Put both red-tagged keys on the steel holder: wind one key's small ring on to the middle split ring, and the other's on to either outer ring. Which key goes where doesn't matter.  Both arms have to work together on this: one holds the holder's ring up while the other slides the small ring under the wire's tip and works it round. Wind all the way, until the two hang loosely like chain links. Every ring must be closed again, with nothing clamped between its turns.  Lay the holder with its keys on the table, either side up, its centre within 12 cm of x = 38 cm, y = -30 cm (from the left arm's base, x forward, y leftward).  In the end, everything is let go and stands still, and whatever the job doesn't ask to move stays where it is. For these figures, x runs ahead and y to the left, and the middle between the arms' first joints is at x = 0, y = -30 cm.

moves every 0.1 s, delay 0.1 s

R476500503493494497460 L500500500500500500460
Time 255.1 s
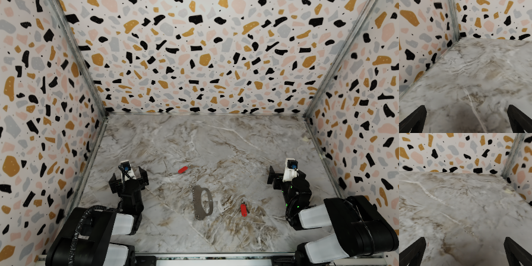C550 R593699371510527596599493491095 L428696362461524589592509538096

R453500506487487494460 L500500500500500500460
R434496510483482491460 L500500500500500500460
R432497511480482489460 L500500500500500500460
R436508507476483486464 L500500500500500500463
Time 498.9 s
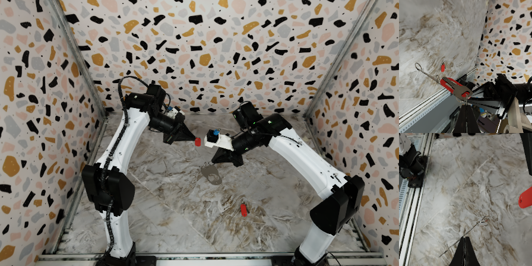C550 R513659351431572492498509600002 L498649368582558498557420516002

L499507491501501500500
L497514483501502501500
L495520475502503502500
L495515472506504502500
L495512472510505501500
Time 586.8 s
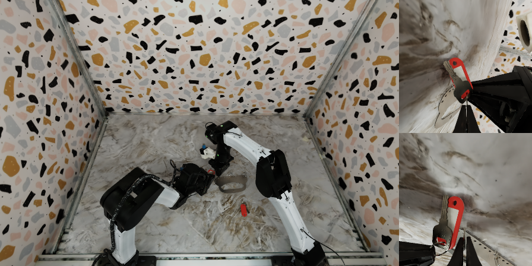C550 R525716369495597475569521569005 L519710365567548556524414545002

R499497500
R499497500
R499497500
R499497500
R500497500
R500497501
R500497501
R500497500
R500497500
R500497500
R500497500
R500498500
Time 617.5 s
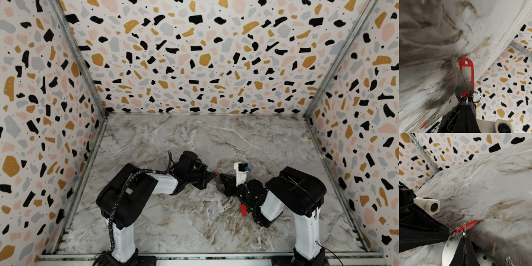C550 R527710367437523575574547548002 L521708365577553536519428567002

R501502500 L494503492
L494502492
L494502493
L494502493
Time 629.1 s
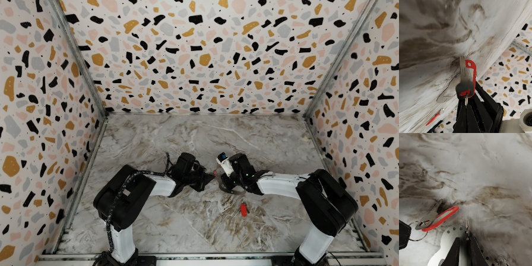C550 R530716369463578550580500560014 L519708363577554535520428567002

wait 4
R500500501
R500500502
R500500503
R500500504
R499500504
R499500504
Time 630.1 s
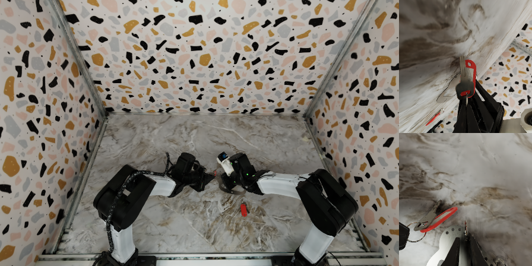C550 R530716369463578550580500559014 L519708363577554535520428567002

R498500503
R498500503
R497500503
R497500503
R497500503
R498501502
R499503500
R500505499
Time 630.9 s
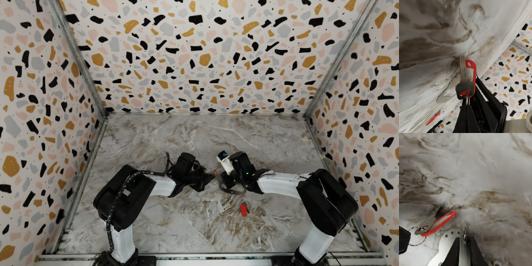C550 R530715370462577551580500560014 L519708363577554535520428567002

R500505499
R500503499
hold
hold
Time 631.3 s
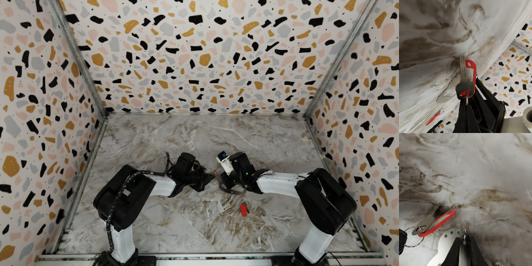C550 R530716370463578550580500560014 L519708363577554535520428567002

hold
R501500500500500500495
R501500500500500500495
R500500500500500500495
R500500499500500500495
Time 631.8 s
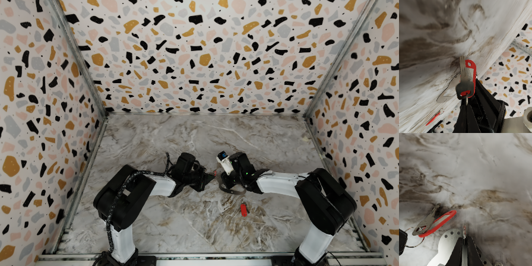C550 R530716370463578550580500560004 L519708363577554535520428567002

hold
hold
hold
hold
R501500500500500500505
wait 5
R499499500500500501500
R498497501501500503500
R497494501503501506500 L500500500
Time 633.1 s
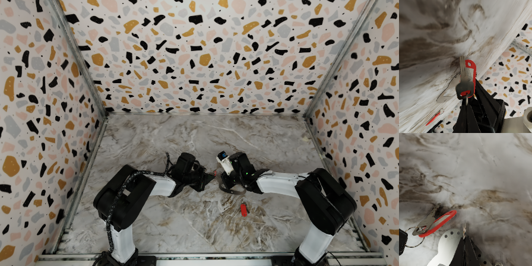C550 R530716370462578550580500560002 L519708363577554535520428567002

R497491502504501509500 L500501500
R498488501505502512500 L501501499
R498483501506503515500
R497480500508504517500 L501501499499500500500
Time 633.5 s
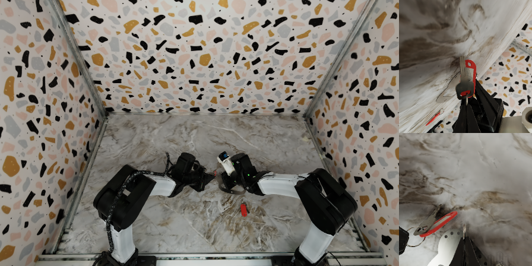C550 R530716370457574552580504559002 L519708363577554535520428567002

R496476501509504519500 L502501500
R495473502510505521500 L503501500498500501500
R496471504511505522500 L504500500
R496470504511505522500 L504500500498501501500
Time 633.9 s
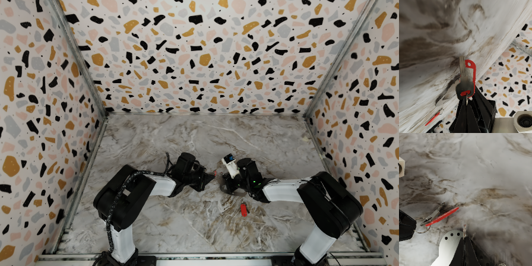C550 R530715368450565557582513556002 L519708363577554535520429567002

R496470504511505522500 L503502500497500502500
R495470504512504523500 L504503499496501502500
R495469504512504523500 L505503498496501502500
R496470504512504523500 L506504498495501502500
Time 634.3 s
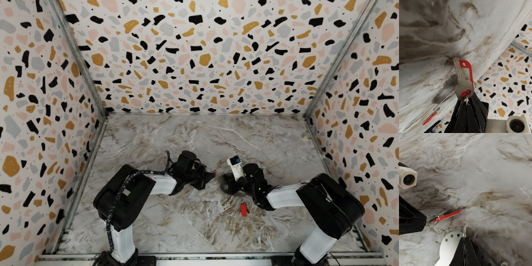C550 R531712367443552563581523554002 L520707364576554535520429568002

R497474503512504522500 L507505497495501503500
R498480501511504522500 L508505496494501503500
R499483500510504521500 L509506496494501503500
R500483499509504520500 L508508496494501503500
